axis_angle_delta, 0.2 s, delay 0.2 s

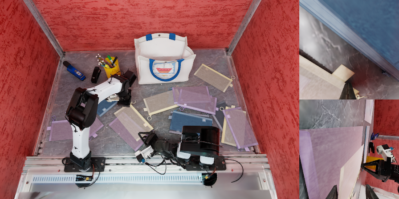R 138 16 34, 56 74 -37, 23 29 93, 37. L 339 110 17, 2 -1 -100, 100 -10 2, 0. Camera -142 -30 982, 47 0 -88, -1 -100 -1

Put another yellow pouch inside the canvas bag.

right position: 0.4 1.0 -1.2; rotation: -0.83 0.29 0.48 3.3; gripper: 1.7
left position: -0.3 0.2 -1.1; rotation: 0.39 0.85 0.36 0.8
